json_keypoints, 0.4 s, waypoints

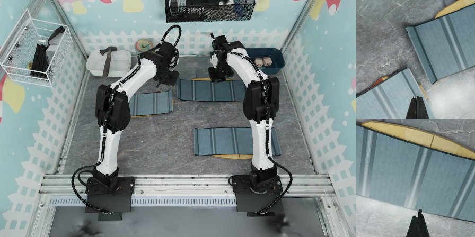R 470 -173 108, 18 5 -98, 23 -97 -1, 0. L 459 52 125, 34 -20 -92, -43 -90 3, 0. Camera -169 4 902, 48 1 -88, -1 -100 -2
{"right": {"points": [448.1, -178.7, 225.7, 467.8, -162.9, 107.9, 472.4, -182.4, 107.8]}, "left": {"points": [417.8, 75.9, 235.2, 454.7, 43.2, 125.3, 463.3, 61.2, 124.7]}}

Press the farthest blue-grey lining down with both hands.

{"right": {"points": [481.0, -262.4, 218.8, 490.9, -251.7, 99.2, 492.6, -271.6, 99.2]}, "left": {"points": [436.4, -15.4, 206.6, 478.7, -59.2, 102.7, 490.4, -42.9, 102.6]}}
